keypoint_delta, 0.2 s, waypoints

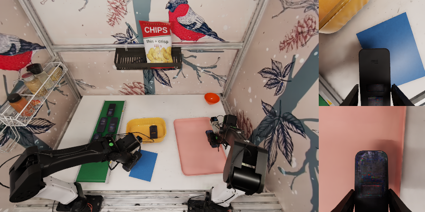R 307 791 462, -6 90 43, 99 0 16, 46. L -154 768 327, 16 96 24, 82 1 -58, 46. Camera 847, -1 74 68, 100 1 0

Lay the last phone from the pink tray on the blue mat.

R500481501514496513493494510 L507482507509491519528494509
